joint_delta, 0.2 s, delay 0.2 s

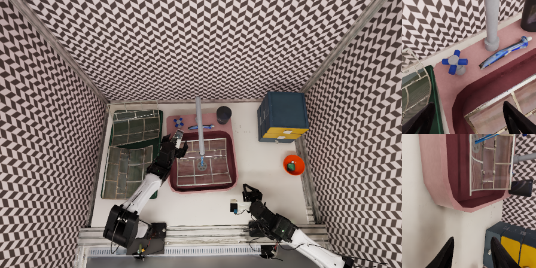R joints 54 26 20 -35 24 -58, 178 -180 127, 74 32 -60, 62 3 78, 42. L joints -24 90 53 4 -8 10, 428 145 157, 82 -21 -54, -37 -91 -21, 81. Camera 89 27 1150, 35 0 -94, -1 -100 0

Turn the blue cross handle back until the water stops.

R500500500500500500501 L514604577548465387501
